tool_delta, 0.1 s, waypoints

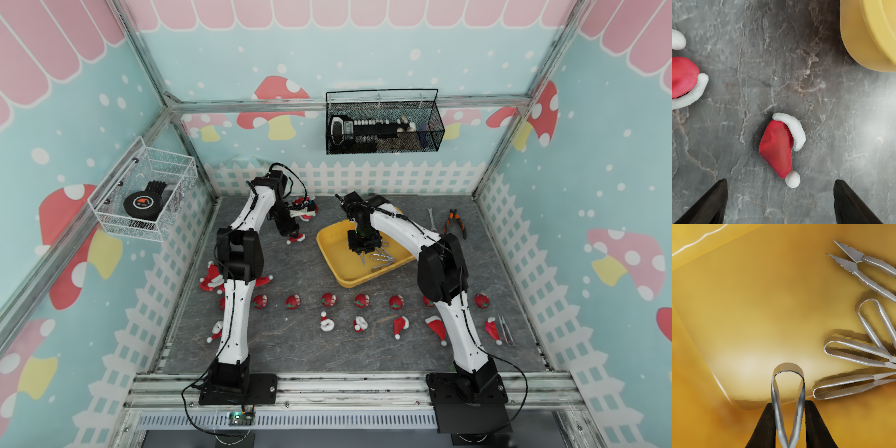R 85 799 522, -2 100 10, 100 1 9, 18. L -164 809 627, 24 97 9, 35 0 -93, 68. Camera 884, 0 78 63, 100 0 0

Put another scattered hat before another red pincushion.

R507505471498509507495 L500500500500500501499
